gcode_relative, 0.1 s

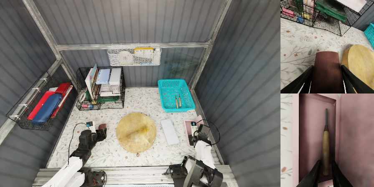R 178 -433 23, 37 -30 -88, -12 -96 27, 25. L 281 244 86, 82 -18 -54, 0 -95 32, 66. Camera -100 -36 899, 65 -3 -76, -8 -100 -3

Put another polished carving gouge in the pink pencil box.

T1 G91 G1 X-0.4 Y0.5 Z2.8 A0.0 B0.0 C0.0 S24.7
T2 G91 G1 X0.0 Y0.0 Z0.0 A0.0 B0.0 C0.0 S50.1
